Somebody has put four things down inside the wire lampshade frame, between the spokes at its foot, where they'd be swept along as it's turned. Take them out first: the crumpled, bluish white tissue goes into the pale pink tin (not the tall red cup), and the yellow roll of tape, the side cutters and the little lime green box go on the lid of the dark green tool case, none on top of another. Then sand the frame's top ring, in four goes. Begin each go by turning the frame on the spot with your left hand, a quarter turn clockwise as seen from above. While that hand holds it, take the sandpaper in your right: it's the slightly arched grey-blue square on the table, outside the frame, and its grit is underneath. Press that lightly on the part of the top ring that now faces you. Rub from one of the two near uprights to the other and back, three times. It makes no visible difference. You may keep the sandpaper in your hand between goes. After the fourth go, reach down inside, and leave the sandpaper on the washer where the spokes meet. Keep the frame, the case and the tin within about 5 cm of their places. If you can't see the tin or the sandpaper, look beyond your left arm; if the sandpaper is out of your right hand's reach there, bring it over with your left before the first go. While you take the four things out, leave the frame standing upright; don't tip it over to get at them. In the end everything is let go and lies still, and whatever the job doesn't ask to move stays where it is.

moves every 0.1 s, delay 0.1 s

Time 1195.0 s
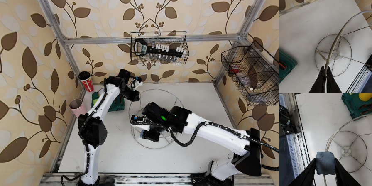C549 R499664328452586516526497597043 L491670387550584521573473437004

R509508493496499495490 L500502499
R508508493496499495490 L500502499
R508508493496500495490 L500502499
R508508493496500495490 L500502499
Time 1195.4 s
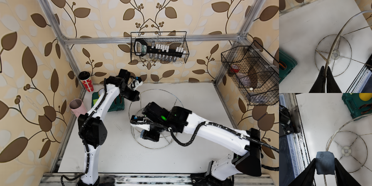C549 R499664328452586515525498597043 L491670387550584521573472438004

R508508493497500495490 L500502499
R509508494497500495490 L500502499
R509508494497500495490
R509508494497500495490
R508508494497500495490
R508508494497500495490
R508508494497500495490
R513507493497495495490
R518505492497489496490
R526506488498485496490
R530507486498483497490
R531507486499483497490
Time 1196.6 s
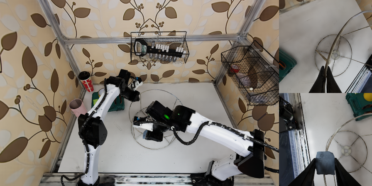C549 R503664327451587510517498599043 L491670387549585521574472438004

R531507488500483497490
R530507491500483497490
R530507492501483497490
R530506494502483497490 L499499501
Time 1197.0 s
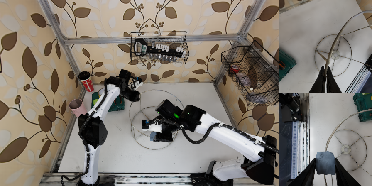C549 R512664325449586503502498600043 L492670387549585520574472438004

R530505495502484496490 L499499501
R531505497503484497490 L498499501
R530504499503484499490 L499499501
R530504502503484501490 L499499501
